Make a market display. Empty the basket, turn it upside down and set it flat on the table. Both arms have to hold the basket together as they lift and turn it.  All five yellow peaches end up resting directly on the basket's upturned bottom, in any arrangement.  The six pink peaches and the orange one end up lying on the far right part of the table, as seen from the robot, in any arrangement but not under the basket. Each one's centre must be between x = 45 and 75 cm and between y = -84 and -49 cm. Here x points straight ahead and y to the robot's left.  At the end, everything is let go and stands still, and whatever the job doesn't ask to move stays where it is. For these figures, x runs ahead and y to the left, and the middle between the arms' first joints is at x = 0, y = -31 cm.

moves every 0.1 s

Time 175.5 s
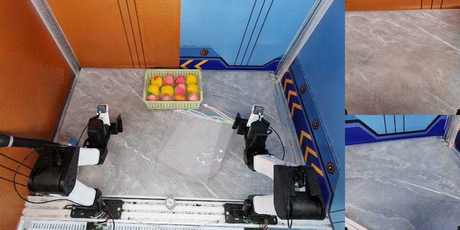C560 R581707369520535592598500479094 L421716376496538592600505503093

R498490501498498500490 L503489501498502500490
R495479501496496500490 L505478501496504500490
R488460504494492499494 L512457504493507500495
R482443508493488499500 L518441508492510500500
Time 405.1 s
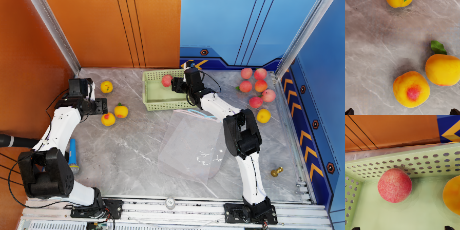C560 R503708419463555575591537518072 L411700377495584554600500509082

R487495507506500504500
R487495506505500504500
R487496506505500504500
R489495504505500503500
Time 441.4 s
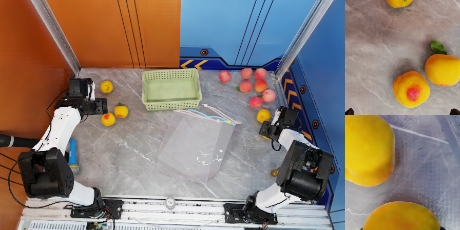C560 R609728361517586549592504461057 L411700377495584554600500509082

R516497510502503494500
R515497510502503494500
R515497510502503494500
R515498509502503494500
R515498509502503494500
R515498509502503494500
R515493509502503494530 L504499507504506503495
R515489509502503494530 L508498514509511507495
R515488509502503494518 L511498520513516509492
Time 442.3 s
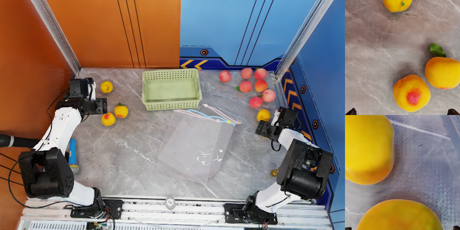C560 R609729360516587547592504461086 L412700379495582557600503505076

R516484511503503493500 L514496522515518511492
R516473510505503493500 L514491526517520512492
R515462509505503492500 L514487528519520512492
R515450508506503492500 L515487529520521512492
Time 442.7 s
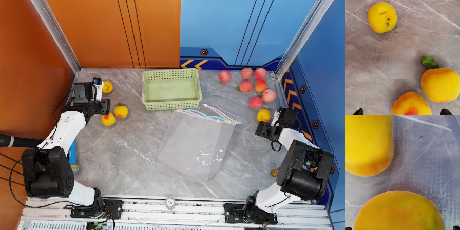C560 R608728359515588544592504461086 L416701385498574567598513488064

R515440509507503491500 L515488528520521512492
R515434510508502491500 L516489528519521512492
R514435508507501491500 L517490528519521512492
R514450507505502492500 L514494522514516509492
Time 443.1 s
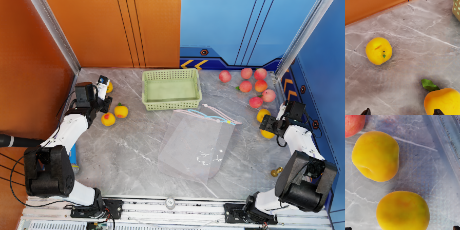C560 R609713360517586548592504461086 L419698392505562579593526474052

R513454506508497489500 L515497521513517509492
R513456506512492487500 L516497522514518510492
R511454510516487484500 L517498524515520511492
R509455513519485482500 L518499525516521512495
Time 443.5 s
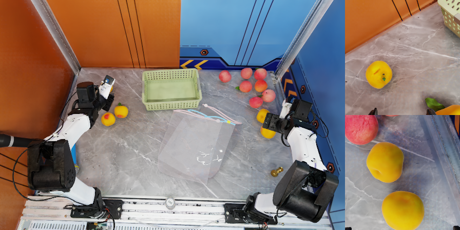C560 R608706359516582555596501470086 L423697398512553584586537464041

R503462521521483482500 L519498525517522512500
R498465527522482481500 L519496524518522512500
R493466535523483481500 L519495523518522512500
R488464541525483480500 L520493523519522512500
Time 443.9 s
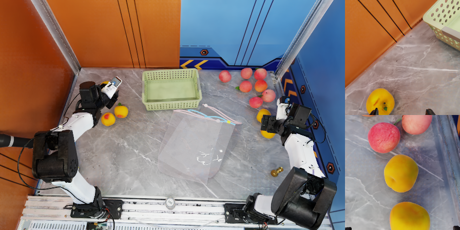C560 R604704362511574567599495489086 L429698404525543587573551454040

R484463544526483480500 L520492524519522512500
R484464544527483481500 L518488525520522512500
R486466543527484481500 L517484527521522512500
R486468543526484482500 L516483526521522512500
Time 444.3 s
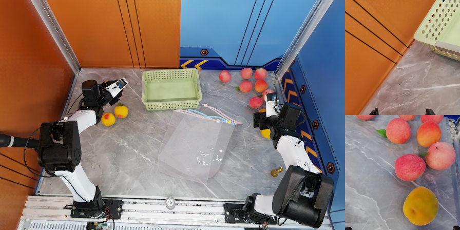C560 R595702371504561579598484508086 L434698411539533586557565450040

R485470542526484482500 L517486525521522512500
R484469542527484482500 L518490523520522512500
R483468541528484483500 L518493521519522512500
R482467541528484483500 L518495520519522512500
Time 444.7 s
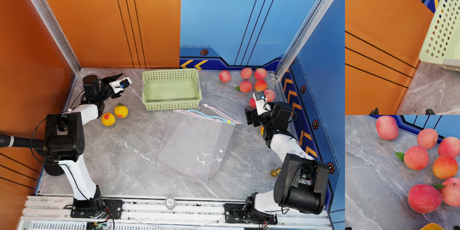C560 R588703380493549587593471524086 L439696418553523582540578452040

R481466540528484483500 L516498518519521512500
R480465539528484483500 L515501515518521512500
R479464539528483484500 L514506511518521512500
R479462540529483484500 L513508509517522512500
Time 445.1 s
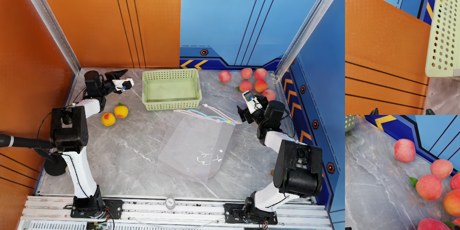C560 R580705388479539590583458538086 L444696424566516574523589460040

R479459542530483484500 L511511506517522512500
R479458541531484485500 L510513503517522512500
R478459539530484485500 L509518499516521512500
R478462538530484485500 L509523497515521512500
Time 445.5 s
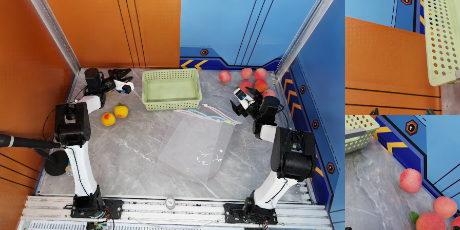C560 R572703397463527589569443545086 L447697426577512562506597475040

R477463537529483486500 L509528495514521512500
R476466536529483486500 L508532494514522511500
R476468534528484486500 L506535493512520510500
R475470533527484486500 L505537493510518509500
